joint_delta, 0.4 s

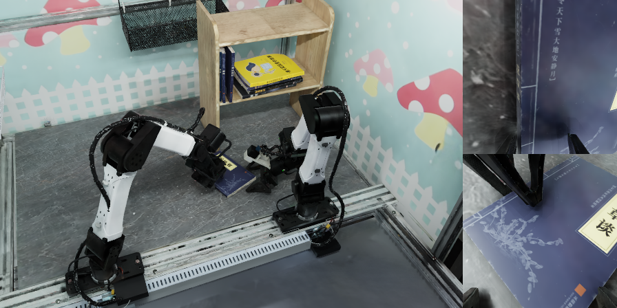R joints -10 82 13 -3 -54 -70, 204 -202 15, 32 76 -56, 93 -37 3, 92. L joints -60 115 71 -21 2 -85, 224 -91 21, 20 -38 -90, 38 -82 43, 38. Camera -726 236 1018, 70 -28 -66, -36 -93 1

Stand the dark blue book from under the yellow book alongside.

R604544498625498613500 L525439419568520507501
